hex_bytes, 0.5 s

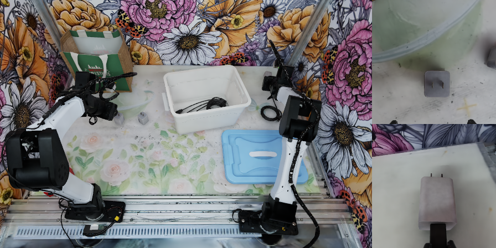R 439 797 794, 11 56 82, 99 0 -14, 12. L -294 726 542, 12 87 48, 95 4 -32, 55. Camera 844, 2 83 55, 100 -2 0

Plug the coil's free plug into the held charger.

7A18078508088007FDFFF800800800800800800683
